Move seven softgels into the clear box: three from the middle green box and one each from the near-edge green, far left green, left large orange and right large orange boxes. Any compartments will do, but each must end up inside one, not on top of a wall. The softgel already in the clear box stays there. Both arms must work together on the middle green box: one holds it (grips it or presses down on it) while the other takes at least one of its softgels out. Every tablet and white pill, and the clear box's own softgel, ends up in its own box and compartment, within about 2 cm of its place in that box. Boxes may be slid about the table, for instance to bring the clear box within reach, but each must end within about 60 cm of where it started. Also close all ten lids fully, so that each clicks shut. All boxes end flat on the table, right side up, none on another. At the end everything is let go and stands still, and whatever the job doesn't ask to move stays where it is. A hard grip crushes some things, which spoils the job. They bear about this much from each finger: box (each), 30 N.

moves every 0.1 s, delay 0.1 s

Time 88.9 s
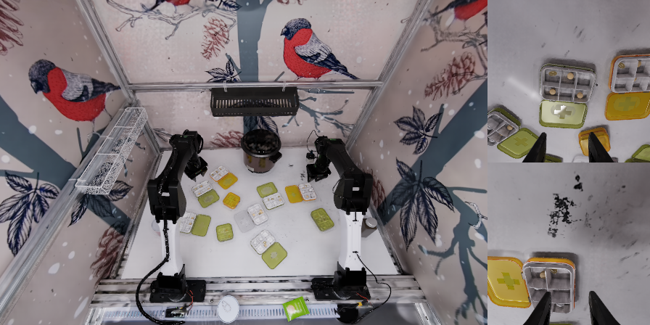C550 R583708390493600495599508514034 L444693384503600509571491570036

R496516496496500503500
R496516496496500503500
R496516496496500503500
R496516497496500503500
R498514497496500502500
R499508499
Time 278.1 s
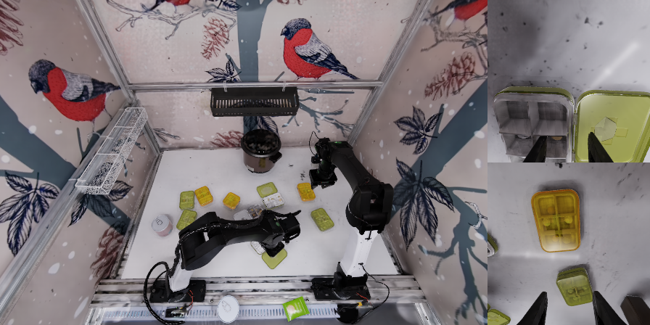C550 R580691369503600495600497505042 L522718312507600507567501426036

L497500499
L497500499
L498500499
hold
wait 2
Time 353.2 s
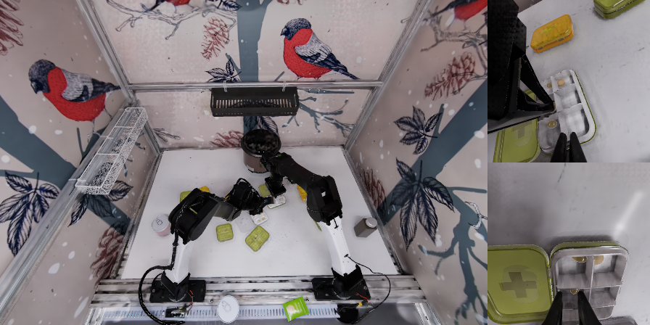C550 R534715375500600491534491406013 L526716364582551526508535407003

R502507495496500498500 L494513494496500504500
R502508495497500498500 L494513495496500504500
R502507496497500498500 L494513495496500504500
R502507495497500498500 L494513494496500504500
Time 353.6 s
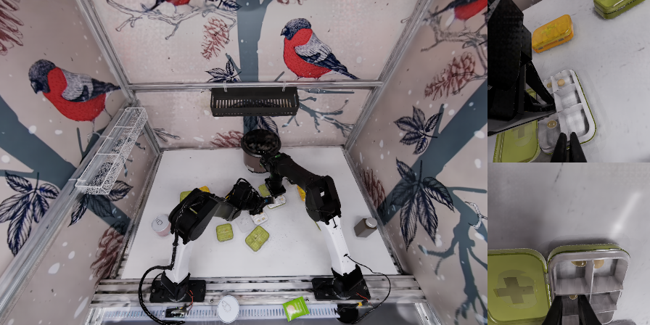C550 R534717375500599490534490406013 L526716364582551526508535407003

R502507495497500498500 L494513495496499504500
R502507495497500498500 L494513495496499504500
R502507495497500498500 L494513494496500504500
R502507495 L494513494496500504500
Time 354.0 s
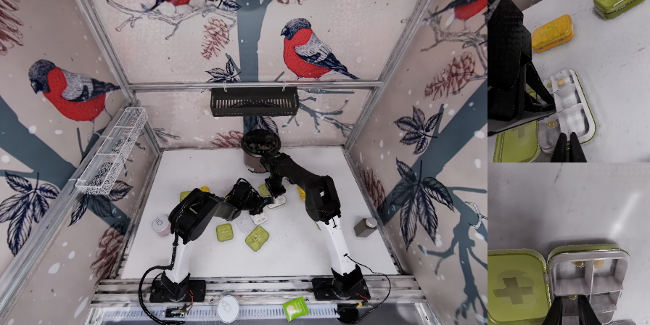C550 R534717374501599489534489407013 L526716364582551526508535407003

R502506496 L494513494496500504500
R502506496 L494513495496500504500
R502505497 L494513494496500504500
R501503498 L494513494496500504500
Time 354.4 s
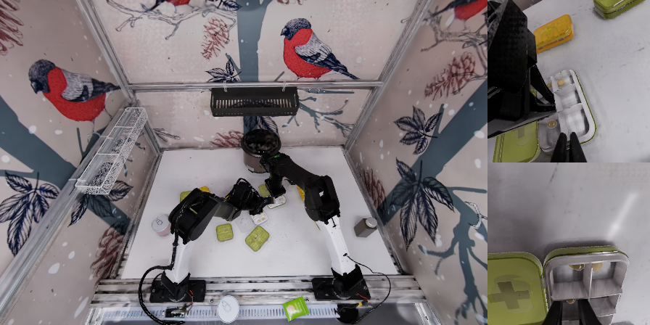C550 R535718374502599487534487407013 L526716364582551526508535407003

R501501498 L494513494496500504500
R501501498 L494513494496500504500
R501501498 L494513494496500504500
R501501498 L494513495496500504500
R501501498 L494513495496499504500
R501501498 L494513494496500504500
R501501498 L494513494496500504500
L494513494496500504500
R501501498 L494513495496500504500
R501501498 L494513494496499504500
R501501498500500500493 L494513494496500504500
R501501499500500500493 L494513495496500504500
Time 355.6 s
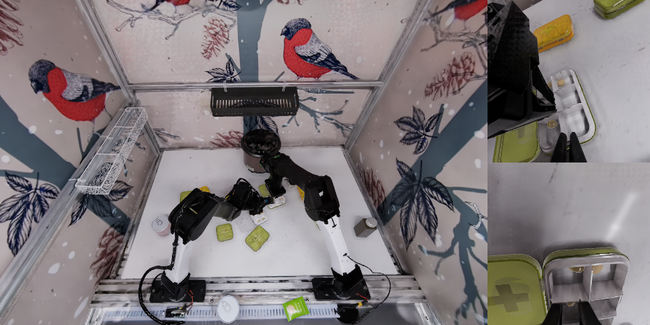C550 R535718374502599488534488407009 L526716364582551526508535407003

R501501497 L494513494496500504500
R502500496 L494513494496500504500
R502500496 L494513494496500504500
R502501496 L494513494496500504500
R501497497 L494513495496500504500
R501494498500500500500 L494513494496500504500
R500484500502500501500 L494513494496500504500
R499474501505500503500 L495513494496500504500
R499463503507500504500 L494513495496500504500
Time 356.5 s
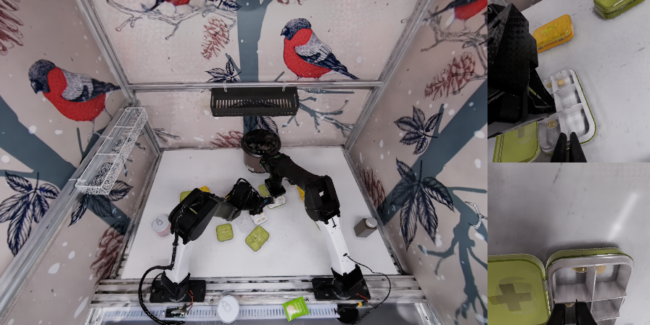C550 R534718375501599489534489407007 L526716364582551526508535407002

R498451505510500505500 L494513495496499504500
R496449508511500506500 L494513495496500504500
R495449510512500507500 L494513495496500504500
R495458509510500506500 L494513494496500504500
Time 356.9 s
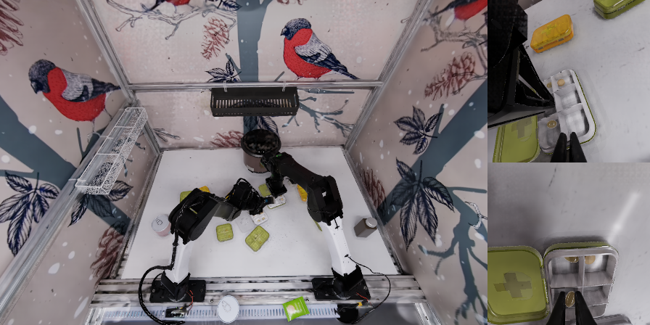C550 R535712374500600492534492406007 L526716364582551526508535407002

R500500500500500500500 L495513494496500504500
R500500500500500500500 L495513494496500504500
L494513495496500504500
R498493504 L494513495496499504500
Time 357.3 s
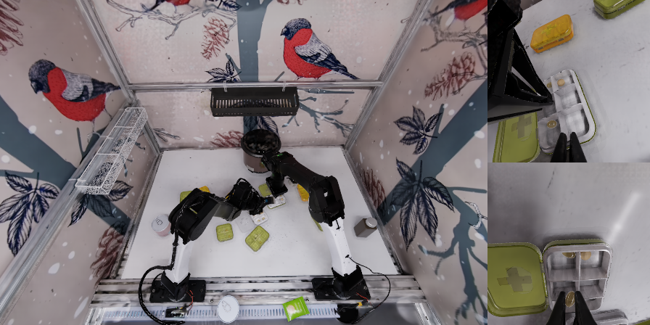C550 R536714373501599489534490406007 L526716364582551526508535407002

R497488506504500502500 L494513494496500504500
R494484511506500503500 L494513495496500504500
R492481516508500504500 L494513495496499504500
R491469517510500506500 L494513494496500504500
R490457519513500507500 L494513494496500504500
R491455517513500507500 L494513495496500504500
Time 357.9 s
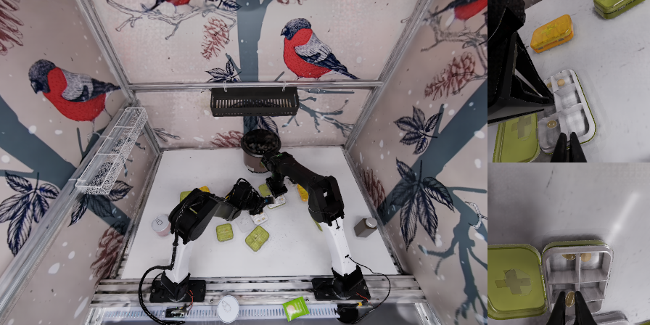C550 R535713374500600491534491406007 L526716364582551526508535407002

R491454515513500507500 L494513495496500504500
R493456514512500507500 L494513494496500504500
R493459514512500506500 L494513494496500504500
R493463513511500506500 L494513494496500504500
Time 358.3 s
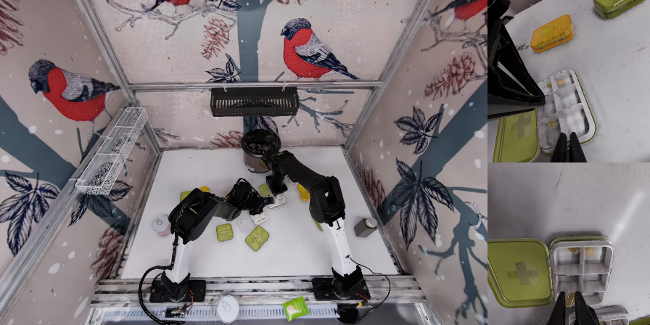C550 R535710374499600493534494406007 L526716364582551526508535407002

R493465513510500506500 L494513495496499504500
R494465513510501506500 L494513495496500504500
R493465513510500506500 L494513495496500504500
R494468511509500505500 L494513494496500504500
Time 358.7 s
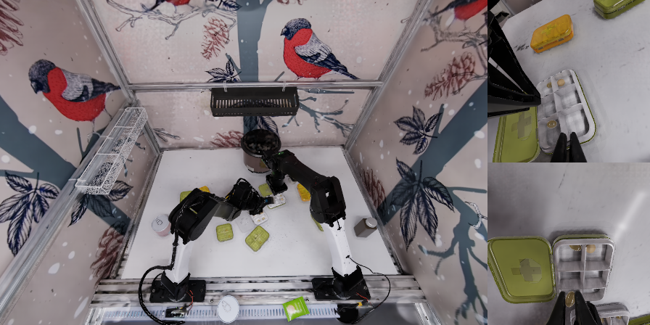C550 R534707375497600496534498406007 L526716364582551526508535407002

R495477508507500504500 L494513495496500504500
R498491503503500502500 L494513495496500504500
R500502500 L494513494496499504500
R500507500 L494513495496500504500
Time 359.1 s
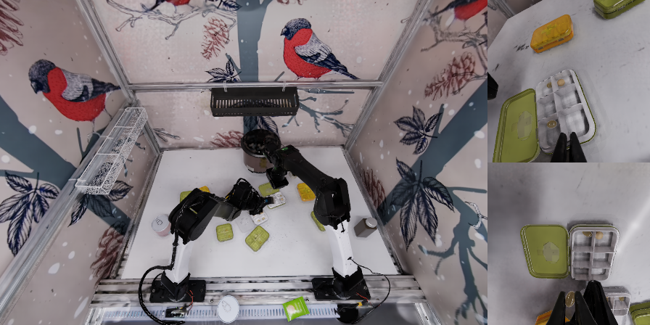C550 R533699377493600503534505406007 L526716364582551526508535407002

R499507500 L494513495496500504500
R499506500 L494513494496500504500
R499506499 L494513494496500504500
R500506500 L494513494496500504500
R500506499 L494513495496500504500
R500506499 L494513494496500504500
R500506499 L495513494496500504500
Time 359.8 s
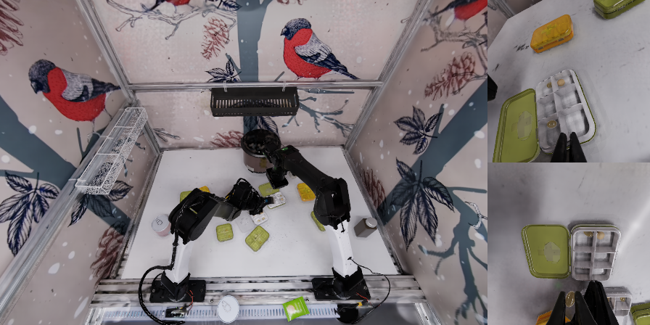C550 R533699377493600504534506406007 L526716364582551526508535407002

R500505499 L494513494496500504500
R500504499 L494513495496500504500
R500504499 L494513495496500504500
R500503500 L495508495497500503500
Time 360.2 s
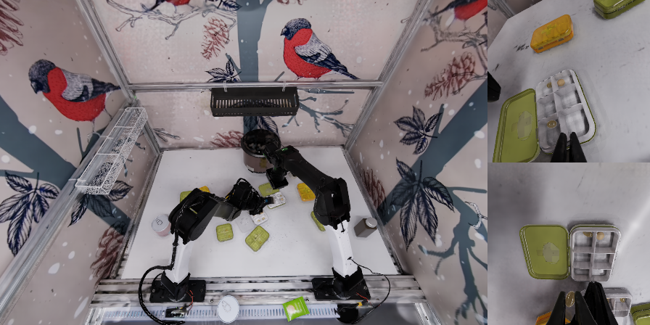C550 R533700377493600503534505406007 L526716364582551526508535407002

L496502496498500502500
L498487499501500500500
L501472502504500498500
L503458504507500496500
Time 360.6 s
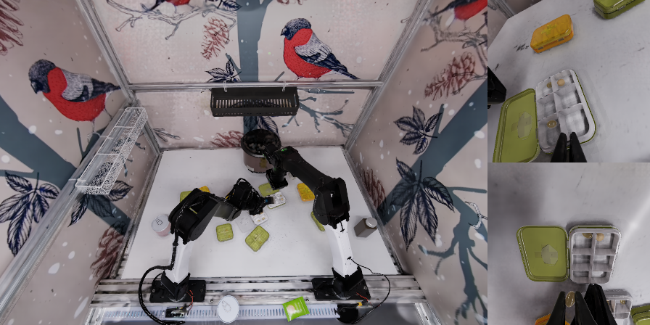C550 R533701377494600502534504406007 L525717363580553526508533406002

L507441508511500492500
L510436510514501490500
R500498500 L512431513516502488500
L514432515517502487500
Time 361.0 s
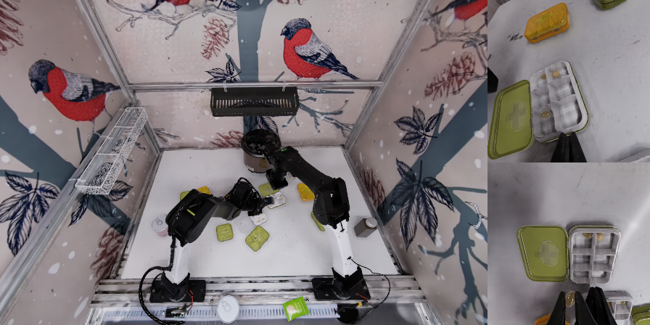C550 R533701377494600502534504406007 L524716362578558526508531405002

L514434515517502486500
L510434515515502487516
L506434514514502488516
L493433514509500492510
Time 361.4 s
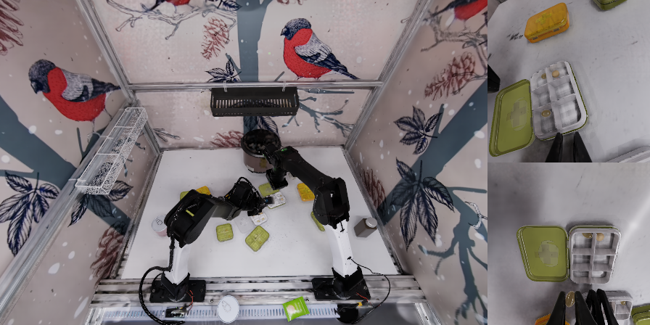C550 R533701377494600502534504406007 L523716361577559525508529405017

L482433514505498495500
L465435515499495500500
L453438516495493504500
L446443513492491507500
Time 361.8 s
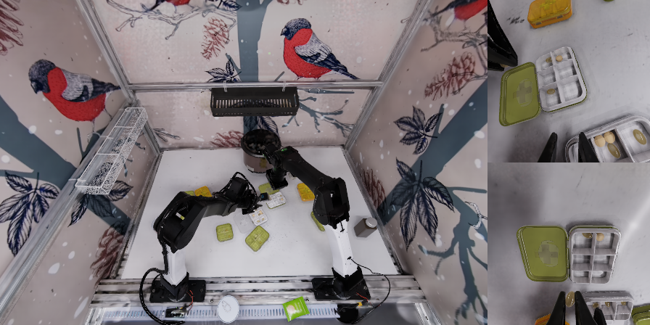C550 R533701377494600502534504406007 L512710362569569523513519403018

L442450509489490510500
L439457505488488513500
L437460504488487515500
L435461503489486516500
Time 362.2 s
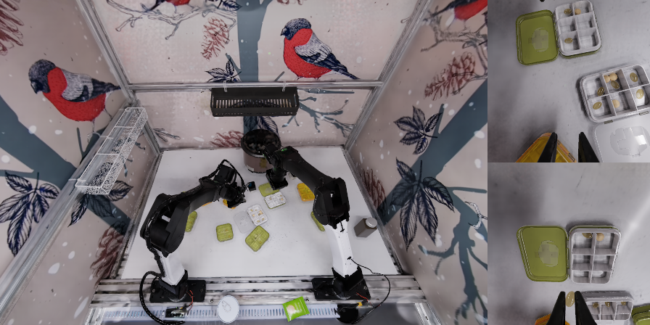C550 R533701377494600502534504406007 L492706362552585514526500403018

L434461503490485517500
R495500496 L434463504492484518500
R491501492499500499500 L433467504492483520500
R477505479498498498500 L434473503492482520500
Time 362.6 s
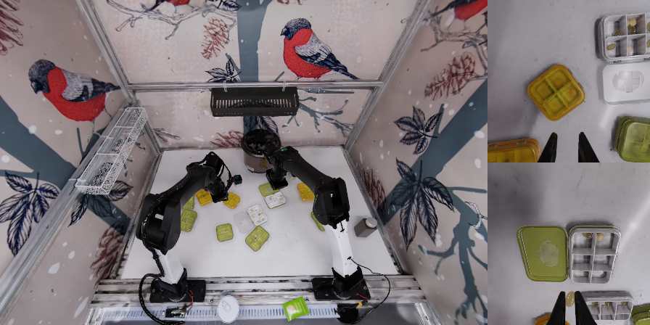C550 R533701377494600502534504406007 L471699361529596505543491410018

R463509467497496497500 L435477503492482520500
R454513458496494497500 L444478504495483517500
R453516455496493496500 L453477506498485514500
R467521465496495496500 L469478508502490508500
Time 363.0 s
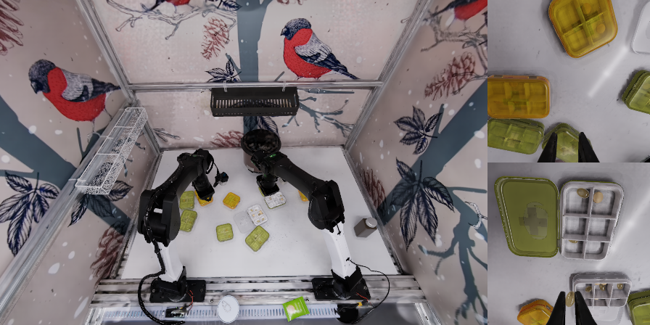C550 R518702366494600499542502409007 L453698359507599491559489420018

R479527476497497496500 L481479510505493504500
R492531487497499496500 L491481513508495500500
R498532495498501497500 L497482516510497498500
R500524499 L500483519512497497500
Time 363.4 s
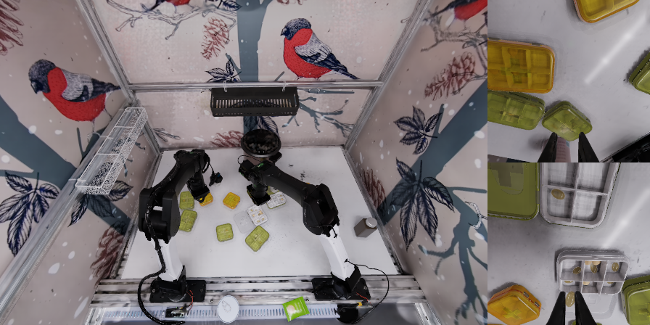C550 R512707359496600497546499411007 L448697357501599485563488423018

R500517501 L500483521512497496500
R500512502 L501483521513497496500
R501512501 L501483521513498496500
R502512500 L502484519512498496500
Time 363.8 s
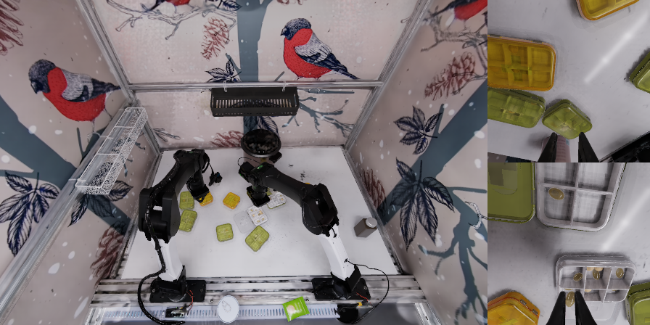C550 R512709359496600497546499411007 L447696358501599487564489424018

R502512500 L503486516510499496500
R502511500 L504487511508500497500
R502508500 L503490506506500498500
R502504500 L503494502503500499500
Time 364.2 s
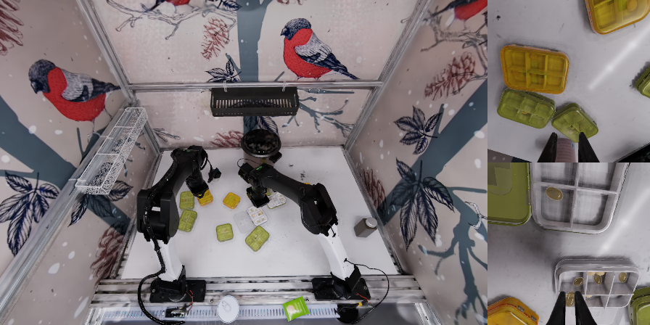C550 R512712359497600496545498411007 L448693362504600495564494424018

L502499500
L501502499
R501498501 L501503499
R501498501 L501503499
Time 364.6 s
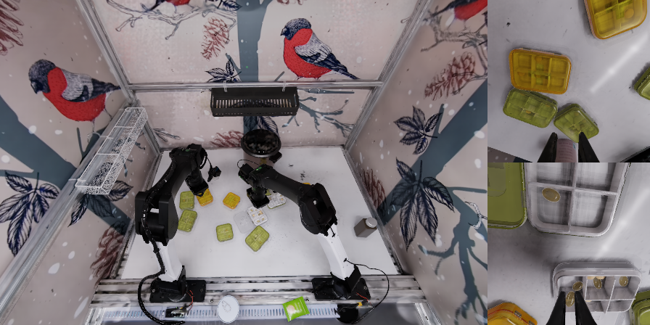C550 R512712359498600496545498411007 L448692362504600497565495424018

R500498500 L500503499
L500503499
L500503499
L500503499
L500502499
L499503499
R499497497 L499502499
R499496495 L499502499
R498498494 L500502499
R498499494500499500500 L500502499
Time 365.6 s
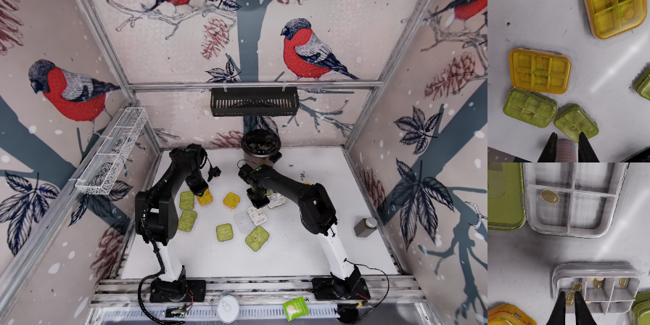C550 R513713359499600496544497410007 L448692362504600497565495424018

R497501496 L500502499
R497502499500499500500 L499502499
R497503500 L499502499
R497503500
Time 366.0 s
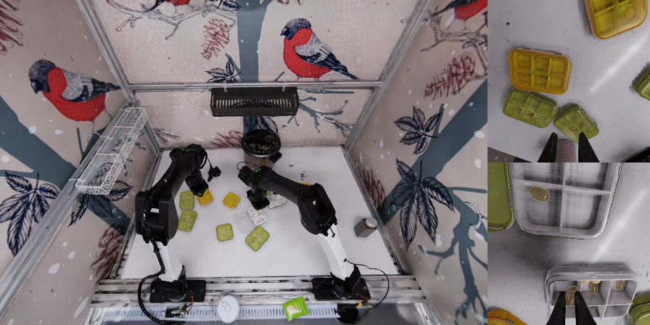C550 R513714358499600495545496411007 L448692362504600496565495424018

R497503500500499500506
R497503500500499500506
R497503500500499500505
R497503500
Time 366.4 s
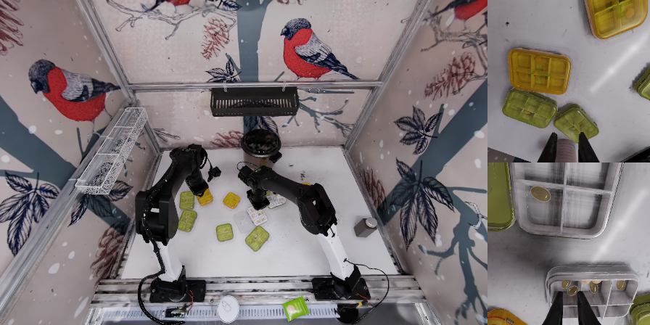C550 R513714358499600495545496411012 L448692362504600496565494424018

R497503500
R497503500
R497502500
R498501500
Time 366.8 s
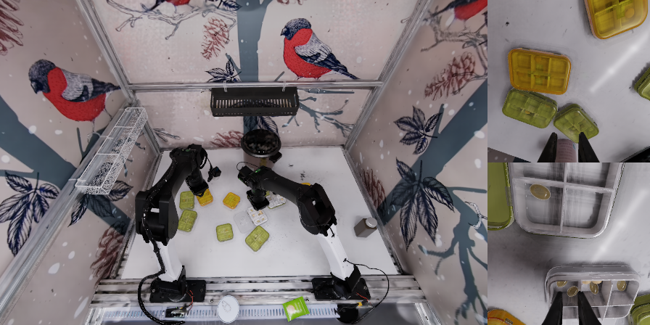C550 R512715358499600495545496411012 L448692362504600496565494424018

hold
R499498501
R499498501
hold
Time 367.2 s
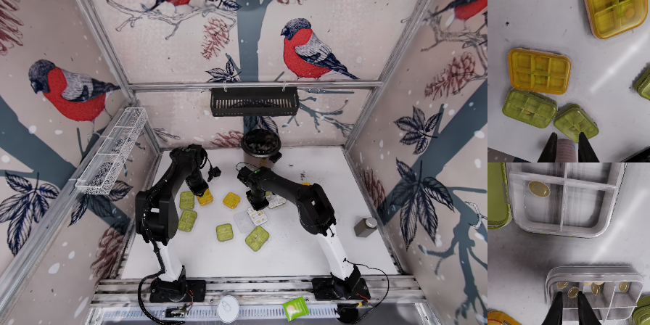C550 R512715358499600495545496411012 L448692362504600496565494424018

hold
hold
R500495501
R499491501502500501500
R498481502503499503500
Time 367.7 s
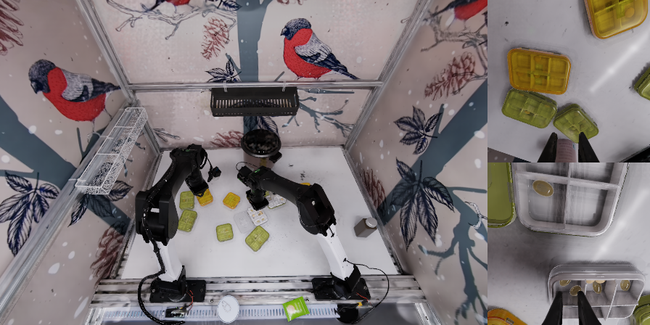C550 R511714358498600496545497411012 L448693362504600496565494424018

R499474501504499503500
R501470501504493503500
R504467500504488503500
R512470498503474502513
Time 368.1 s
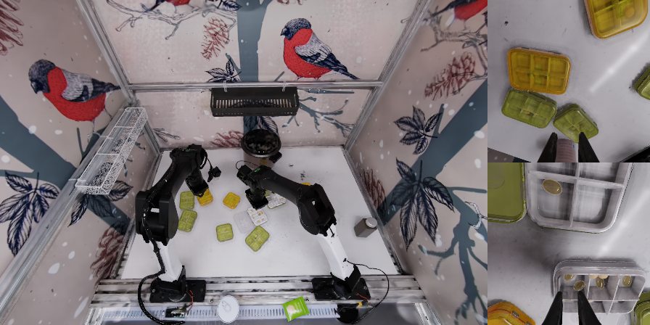C550 R511711359497600497549499413012 L448693362504600496565494424018

R520475496502463500513
R533482494501449499507
R543488492501440497500
R548489494501434498500
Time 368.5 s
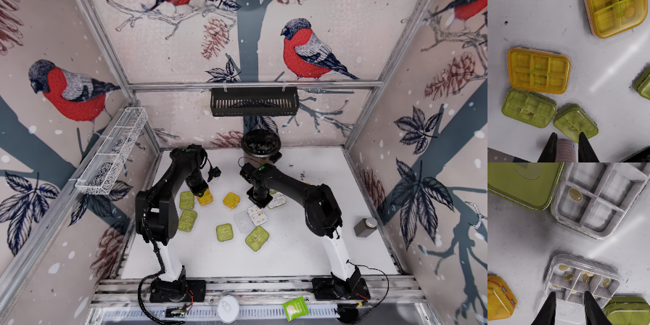C550 R517708356500600496580497440025 L448693362504600496565494424018

R546487496502431500500
R543486498502432501500
R542487497502435501500
R536489498502446501500
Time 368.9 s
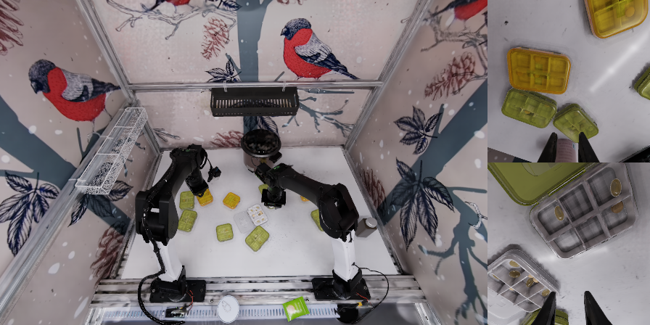C550 R532707352504600494600496498025 L448693362504600496565494424018

R532491497502456501500
R522491498502471502500
R515492499502483502500
R508492500502491503500
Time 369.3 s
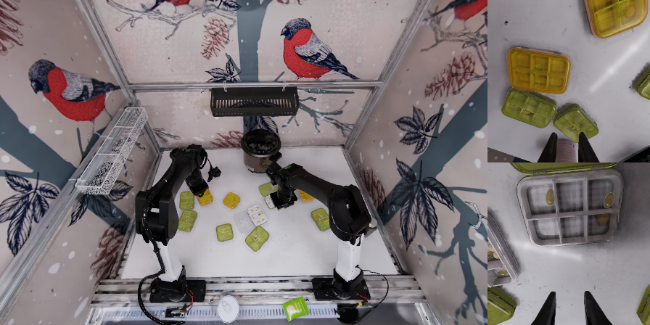C550 R540706351507600495595495531025 L448693362504600496565494424018

R504493500502496503500
R503493499502498503500
R503492499502499503500
R503492499502499503500
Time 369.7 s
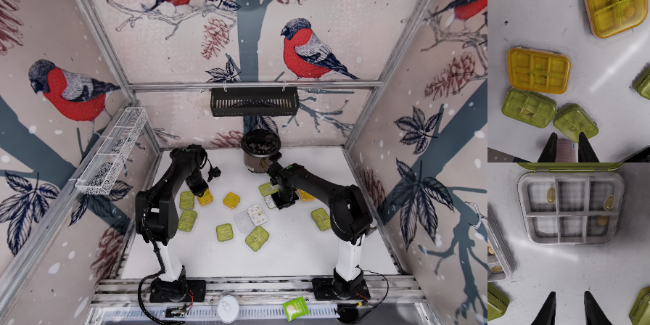C550 R540706351507600495594495534025 L448693362504600496565494424018

R503492499502500503500
R501492500502500503500
R500496500
hold
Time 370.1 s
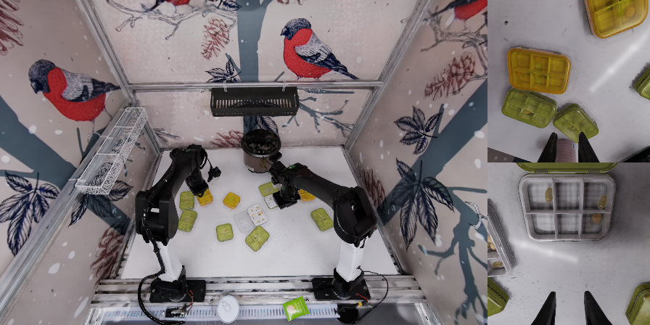C550 R541704351505600498594496534025 L448693362504600496565494424018

R499502498
R499501499
hold
hold
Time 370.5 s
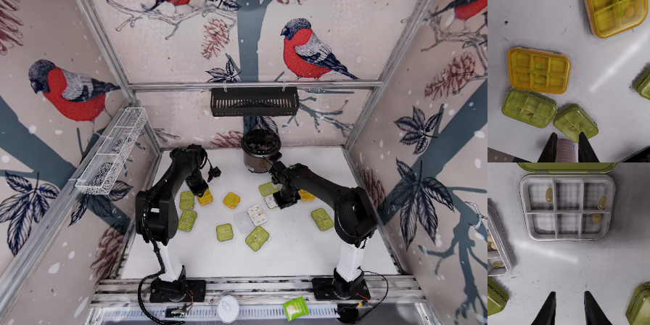C550 R542704351505600498594497534025 L448693362504600496565494424018

hold
R499501507500500499515
R499501514500499498515
R497502534501498496508
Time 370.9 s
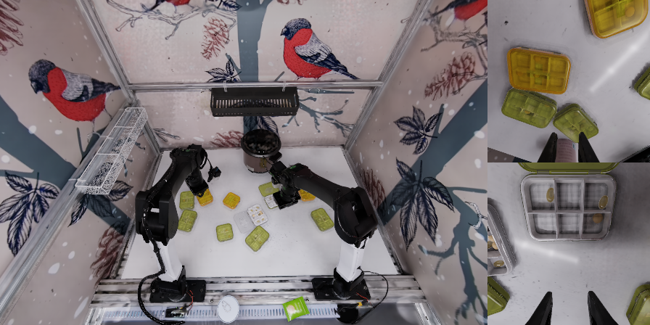C550 R541703352504600499594497534039 L448693362504600496565494424018

R495505549500498494500
R496510550499498493500
R500512543498499492500
R504515523497499492500
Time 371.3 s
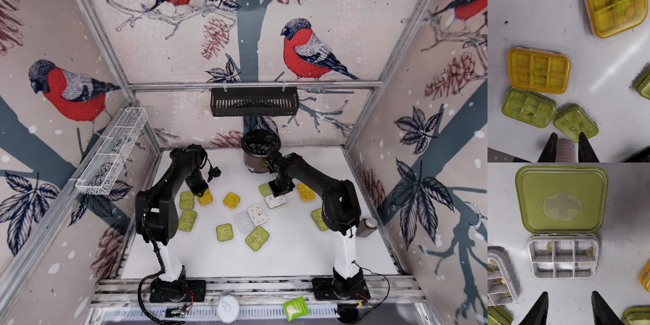C550 R537704369504600502594495535040 L448693362504600496565494424018

R505518510496499493500
R506522499495499494489
R505524498494500494489
R505522499495500494494
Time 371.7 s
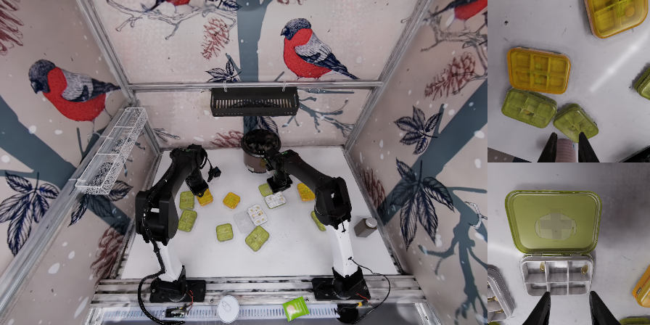C550 R537707372507600500593494536029 L448693362504600496565494424018

R504521500495500495500
R504515500497500495500
R504510501498500496500
R504508501498500496500
